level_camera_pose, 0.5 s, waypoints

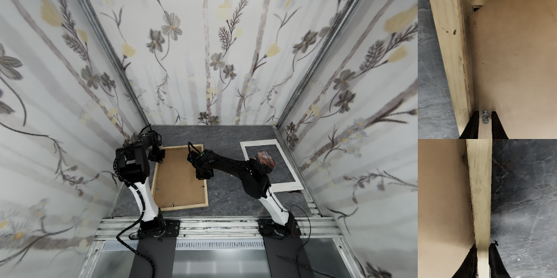R -19 776 314, 0 100 -1, 99 0 10, 14. L -331 779 437, 1 100 -3, 99 0 13, 15. Camera 802, 1 77 63, 100 -1 0
R495694329500600499599500510014 L417695359501600497599500513015

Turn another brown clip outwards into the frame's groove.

R496694328501600499600499510000 L417695361501600498600499505014
